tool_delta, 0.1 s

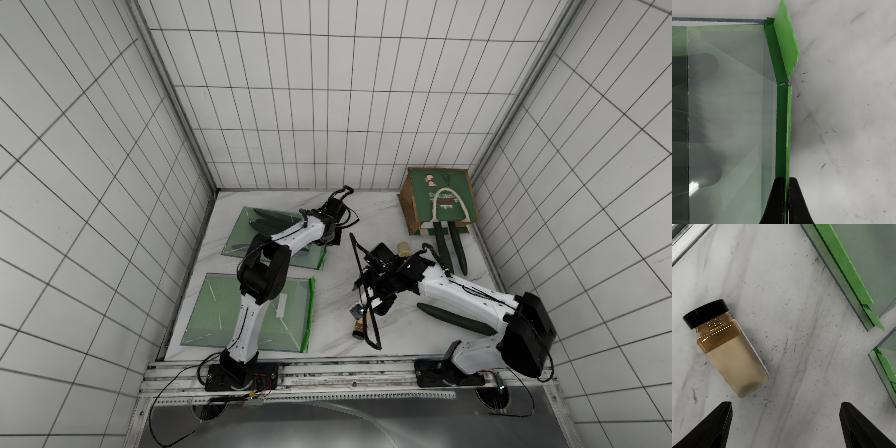R 112 800 328, -41 91 5, -65 -33 69, 75. L -2 862 586, 6 92 39, 99 -1 -12, 2. Camera 909, 3 79 61, 100 -3 0

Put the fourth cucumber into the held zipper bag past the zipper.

R501465493524472478501 L495491513500497503498
